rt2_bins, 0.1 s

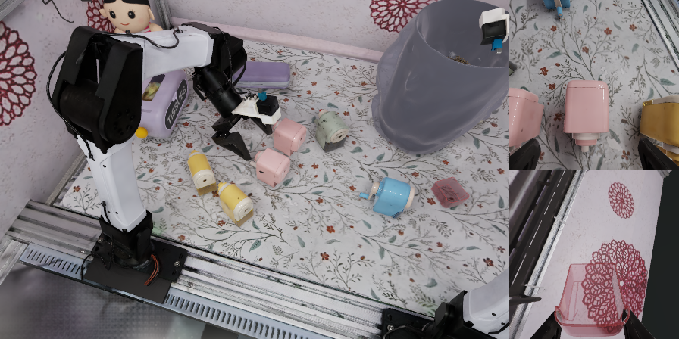R 523 -267 424, 74 61 28, -54 29 79, 54. L 279 123 116, -25 -63 -74, -95 29 7, 83. Camera -134 -5 695, 50 16 -85, 28 -96 -2

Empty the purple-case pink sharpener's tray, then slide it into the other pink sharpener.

0 120 128 128 147 148 135 162 128 128 128 128 128 128 18
